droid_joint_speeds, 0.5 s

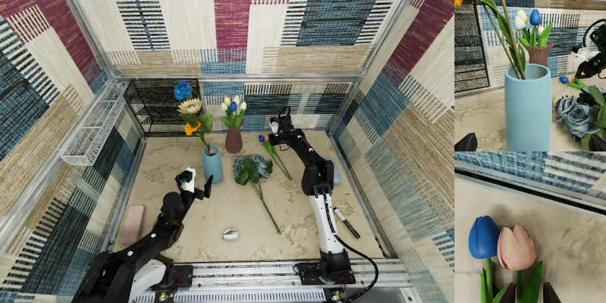R joints 8 152 141 -39 -4 -7, 650 -200 45, 60 16 -78, 27 -96 1, 24. L joints -20 64 15 49 3 0, 329 172 202, 92 -39 -1, -39 -92 0, 90. Camera -85 59 870, 62 0 -78, -2 -100 -2

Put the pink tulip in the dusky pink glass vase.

[0.00, 0.00, 0.00, -0.01, -0.01, 0.01, 0.73, 0.00, 0.00, 0.00, 0.00, 0.00, 0.00, 0.00]
